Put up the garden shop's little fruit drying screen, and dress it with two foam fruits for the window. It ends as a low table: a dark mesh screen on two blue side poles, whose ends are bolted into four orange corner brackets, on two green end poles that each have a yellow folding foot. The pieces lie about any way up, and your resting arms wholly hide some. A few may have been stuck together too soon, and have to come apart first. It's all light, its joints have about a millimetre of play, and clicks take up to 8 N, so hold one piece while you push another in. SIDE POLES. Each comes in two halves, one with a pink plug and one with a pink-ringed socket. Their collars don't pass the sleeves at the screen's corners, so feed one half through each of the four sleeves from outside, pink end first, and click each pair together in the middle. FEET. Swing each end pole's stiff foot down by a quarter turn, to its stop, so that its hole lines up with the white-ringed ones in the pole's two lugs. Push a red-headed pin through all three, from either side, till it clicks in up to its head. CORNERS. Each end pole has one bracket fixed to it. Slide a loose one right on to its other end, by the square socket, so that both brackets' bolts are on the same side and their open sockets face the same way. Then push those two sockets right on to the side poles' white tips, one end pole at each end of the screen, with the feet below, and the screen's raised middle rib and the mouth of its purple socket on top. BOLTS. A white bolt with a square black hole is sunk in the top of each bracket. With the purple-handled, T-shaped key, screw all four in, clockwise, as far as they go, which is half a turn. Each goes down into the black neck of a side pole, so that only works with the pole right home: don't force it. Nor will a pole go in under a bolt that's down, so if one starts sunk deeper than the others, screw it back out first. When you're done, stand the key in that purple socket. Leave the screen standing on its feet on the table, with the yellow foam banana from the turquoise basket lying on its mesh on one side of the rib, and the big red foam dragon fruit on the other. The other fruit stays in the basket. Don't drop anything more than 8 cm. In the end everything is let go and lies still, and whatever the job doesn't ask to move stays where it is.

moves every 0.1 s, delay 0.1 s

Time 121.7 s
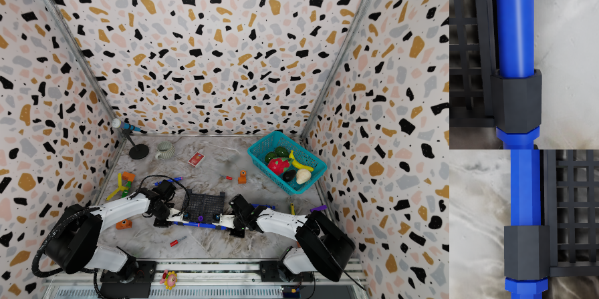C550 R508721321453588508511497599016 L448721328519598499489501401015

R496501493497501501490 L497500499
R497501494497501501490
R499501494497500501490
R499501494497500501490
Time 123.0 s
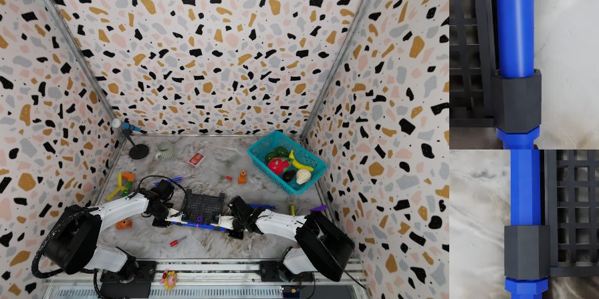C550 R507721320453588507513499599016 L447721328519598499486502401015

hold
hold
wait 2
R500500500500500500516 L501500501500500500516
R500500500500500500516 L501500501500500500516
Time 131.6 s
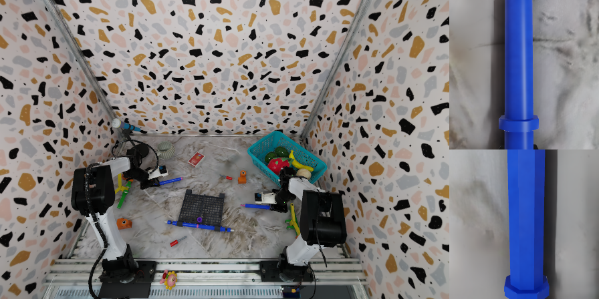C550 R562721345478598501510501600016 L422721377546588511529497404015

R490469510502501500490 L496465500503510501490
R482469516 L493465495504518502490
R467485523501502500490 L492477486504528502490
R457499528500503501490 L492489478503535501490
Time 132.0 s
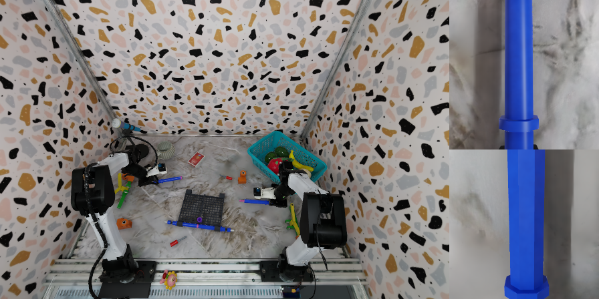C550 R558713350479598504509498600015 L422714377546588506516499401015

R462518520498505501490 L497509478501530500490
R472527516499506501490 L503526482500523500490
R486516513502506501490 L503524488500514500490
R494507510503504501490 L501515492500509501490
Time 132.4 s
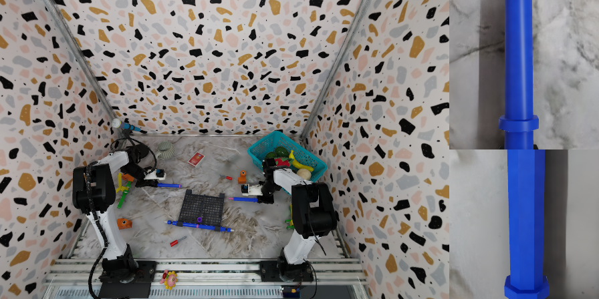C550 R547720354479598500511502599016 L422719371548588495492498400015

R497500507503503501490 L500505498501505501490
R497499504 L500502500502504501490
R497500502 L499501500501503501490
R498500502 L499501499500503501490
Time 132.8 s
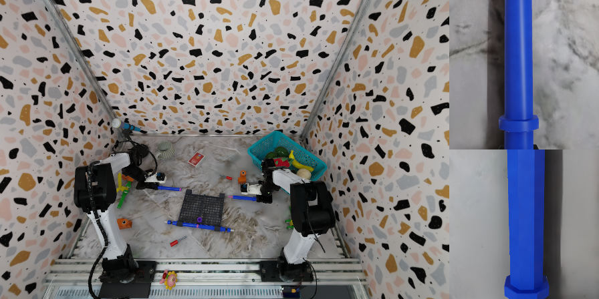C550 R547720355479598502513501599016 L422719371548588495490500401015

R498499501
R498499501
R498499500
hold
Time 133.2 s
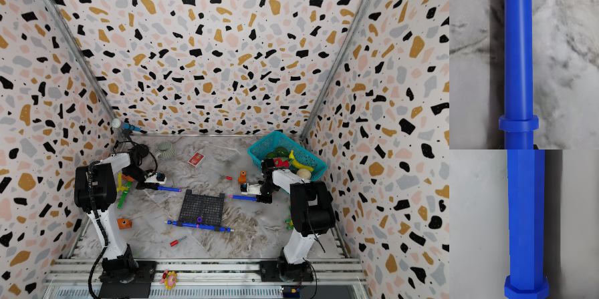C550 R547720355479598502513501599016 L422720371547588494488500401015

hold
hold
L500499502
hold
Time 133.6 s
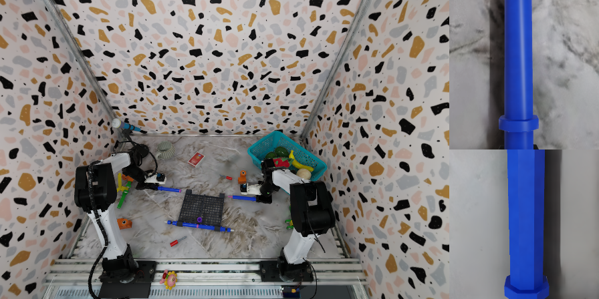C550 R547720355479598502513501599016 L422720370547588494488499401015

hold
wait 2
R497499501 L503500499
R494499501 L506501499
R492499501501499501490 L509501498
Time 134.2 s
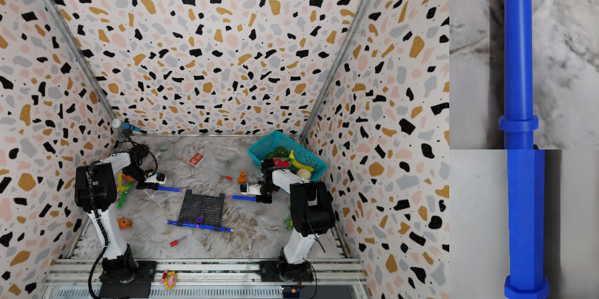C550 R546720355479598502513501599016 L423720371547588493487499401016

R492499502 L508501498
R495499502 L505501499
R498499501 L502501498
L501501498
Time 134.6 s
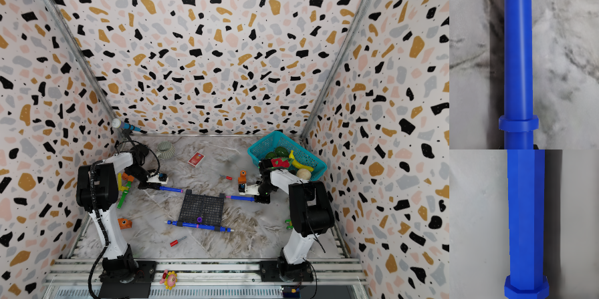C550 R545720355478598502512500599016 L424720371547588493486499401016

L500501498
L500501498
L500501498
hold
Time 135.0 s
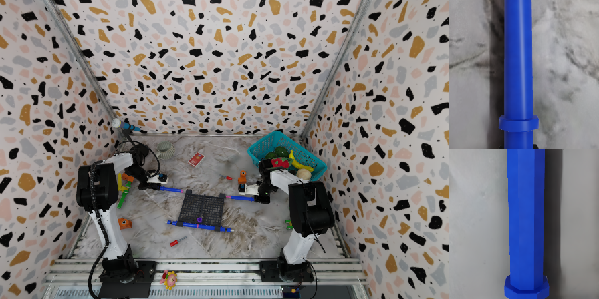C550 R545720355478598502512500599016 L424721370547588492486499401016

hold
L500497501
L500497501
L500496501
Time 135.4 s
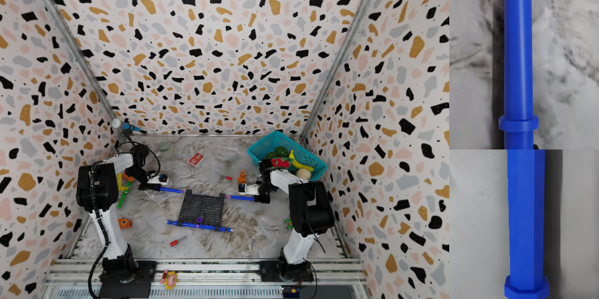C550 R544720355478598502512500599016 L424721370547588492487498401016

L500496501
L500496501
L500497501
hold
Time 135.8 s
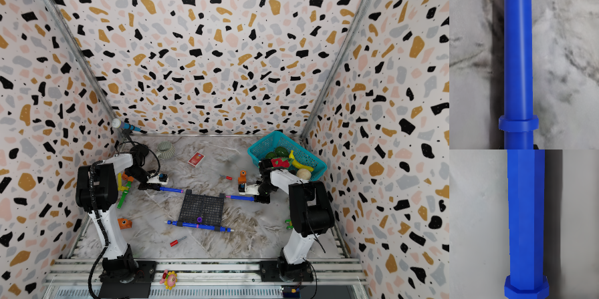C550 R544720355478597502512500599016 L424720370546588494488499401016

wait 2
R496500501 L502500499
R492500502 L504500499
R492500502 L504500499
R491500503 L506500499
R492500504 L507500500
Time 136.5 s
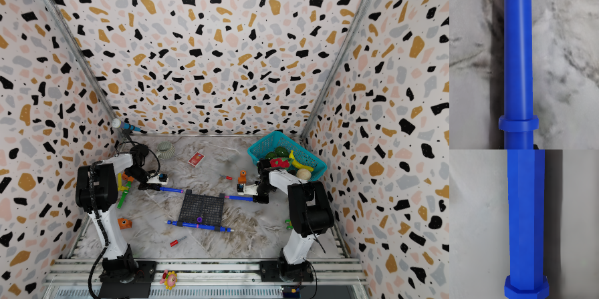C550 R542720355478597502512501599016 L425720370546588493488499401016

R491500505 L508500500
R491500505 L508500500
R491500506 L507500500
R493501507 L507500500
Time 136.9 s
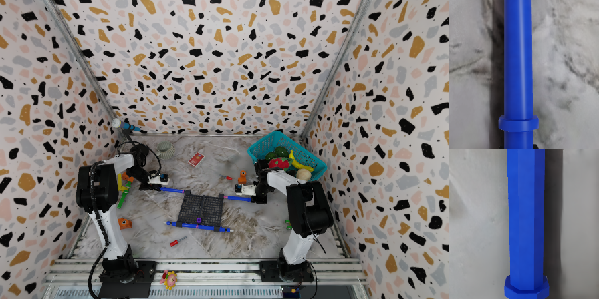C550 R540720354478597502512501599016 L426721370546588493488499401016

R494501507 L506500500
R496501507 L505500500
R497501507 L504499500
R498501507 L504499500
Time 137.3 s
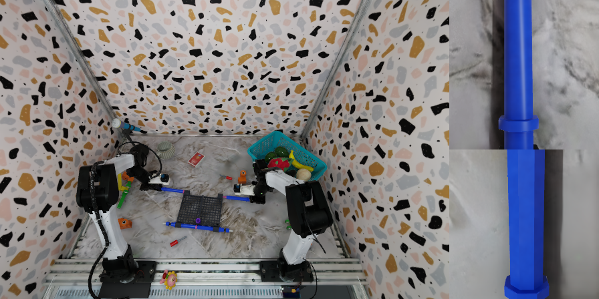C550 R539720354477597502512500599016 L426721370546588493488499401016

R498501507 L504499500
R499502505 L504499500
R500503502 L503500500
R501502501 L502500500
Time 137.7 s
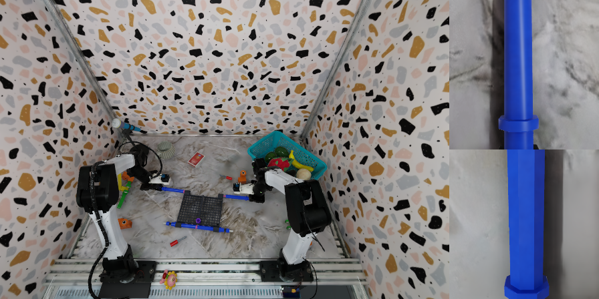C550 R538720356477597503512500599016 L427721370546588494488499401016

hold
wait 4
R499501499 L500501498
R497501499 L500501496
R496501498 L500501495
